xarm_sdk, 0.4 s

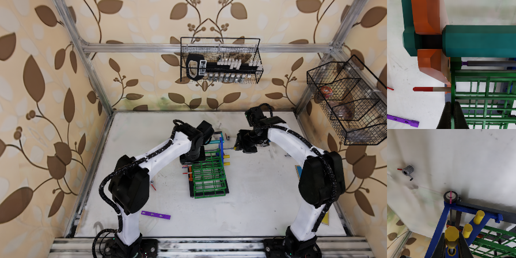R 387 -136 132, 22 35 -91, -96 -9 -26, 13. L 314 72 138, 20 2 -98, 10 -100 0, 4. Camera -130 63 898, 63 0 -77, 0 -100 0
right.set_servo_cartesian([387.0, -136.0, 132.2, -163.9, 18.5, -79.2])
right.set_gripper_position(120)
left.set_servo_cartesian([314.1, 72.3, 138.1, -179.9, -11.4, 5.7])
left.set_gripper_position(34)

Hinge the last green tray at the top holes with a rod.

right.set_servo_cartesian([384.9, -129.1, 133.2, -163.9, 19.0, -79.2])
right.set_gripper_position(0)
left.set_servo_cartesian([313.6, 72.8, 137.6, -179.7, -11.2, 5.8])
left.set_gripper_position(0)
